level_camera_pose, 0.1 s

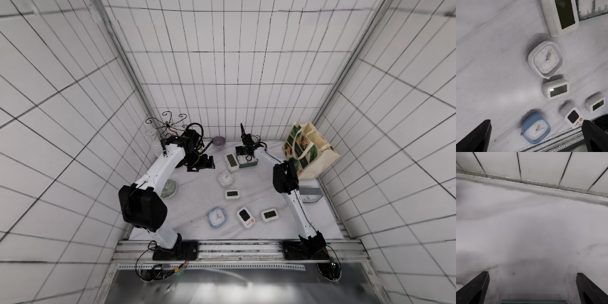R 119 760 668, -12 75 65, 98 -1 19, 93. L -119 597 394, 35 93 13, 93 -35 -6, 92. Camera 800, 0 76 65, 100 0 0
R530690417488575565598499519093 L470649348535593513593465494092

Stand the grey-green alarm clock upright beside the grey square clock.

R530691418487575565598500520093 L470649348536593513593465494093
